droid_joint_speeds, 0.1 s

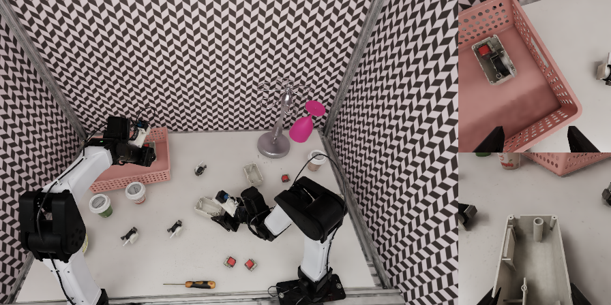R joints 30 104 23 49 -25 -15, 290 -54 31, 46 75 -48, 86 -52 0, 56. L joints -12 109 91 -37 8 10, 483 183 160, 54 -25 -80, -41 -91 1, 55. Camera -147 -36 874, 64 -9 -76, -14 -99 0

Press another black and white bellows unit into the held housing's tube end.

[-0.01, 0.02, -0.02, 0.05, -0.01, -0.01, 0.84, -0.26, -0.99, -1.19, 0.30, 0.06, 0.03, 0.43]
